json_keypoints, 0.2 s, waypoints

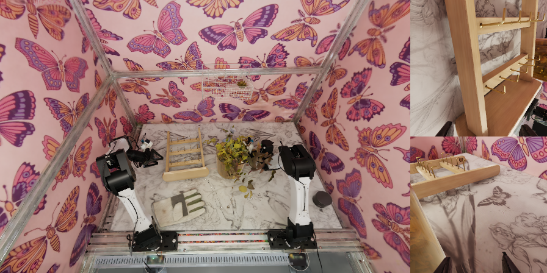R 471 -119 44, 46 86 -22, 87 -49 -9, 46. L 374 334 100, 15 -75 -64, 4 -64 76, 60. Camera -123 63 904, 64 1 -77, -1 -100 -2
{"right": {"points": [416.2, -222.5, 70.1, 442.3, -103.0, 47.1, 500.0, -135.2, 41.0]}, "left": {"points": [356.3, 424.3, 176.7, 376.0, 308.4, 130.3, 372.8, 359.7, 69.2]}}

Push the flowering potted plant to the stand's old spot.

{"right": {"points": [410.8, -217.1, 73.3, 437.6, -97.8, 50.0, 494.9, -130.1, 44.3]}, "left": {"points": [356.3, 424.4, 176.6, 376.0, 308.1, 130.5, 372.7, 359.9, 68.9]}}
